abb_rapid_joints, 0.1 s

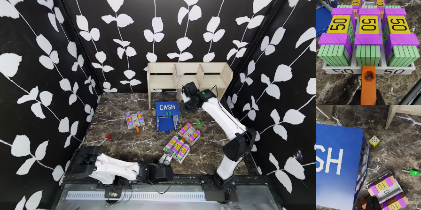R joints 29 102 106 -69 3 16, 372 -113 229, 39 16 -91, 22 -97 -8, 1. L joints -92 76 37 -12 -39 -37, 98 -9 98, 62 -49 -61, -63 -78 -1, 16. Camera -134 55 883, 64 0 -77, 1 -100 1
T_ROB_R: MoveAbsJ [29.4,102.4,106.3,-69.2,2.8,15.9], vmax, fine, tool0;
T_ROB_R: g_MoveTo 1.4;
T_ROB_L: MoveAbsJ [-92.2,76.3,36.7,-11.8,-39.4,-37.4], vmax, fine, tool0;
T_ROB_L: g_MoveTo 15.8;

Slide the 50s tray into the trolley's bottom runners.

T_ROB_R: MoveAbsJ [30.8,105.0,111.5,-64.5,-0.4,2.8], vmax, fine, tool0;
T_ROB_R: g_MoveTo 1.0;
T_ROB_L: MoveAbsJ [-93.0,77.8,39.6,-15.0,-48.0,-46.9], vmax, fine, tool0;
T_ROB_L: g_MoveTo 0.0;
